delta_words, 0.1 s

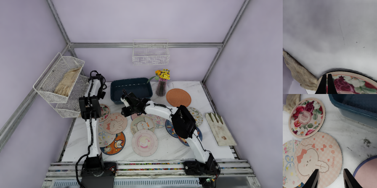R -119 788 477, -56 79 24, 73 33 60, 40. L -361 831 627, -32 95 3, 94 32 -16, 0. Camera 877, 0 77 64, 100 0 0

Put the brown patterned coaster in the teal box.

R close 1 L right 2 down 15 away 1 tipaway 0
